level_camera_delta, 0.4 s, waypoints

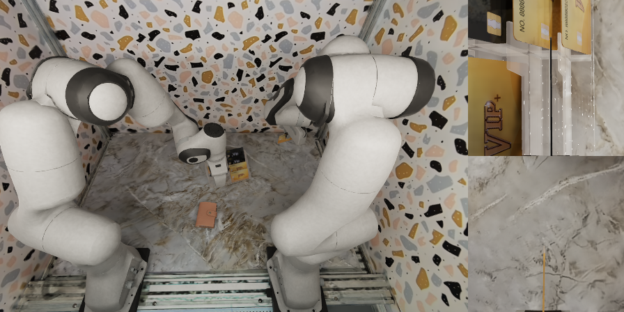R 257 694 717, 1 100 5, -35 -4 94, 1. L -67 791 577, -4 99 11, 29 12 -95, 1. Camera 868, 2 76 65, 100 -2 0

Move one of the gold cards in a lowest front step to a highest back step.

R500500500500500500499 L501506498499500499499
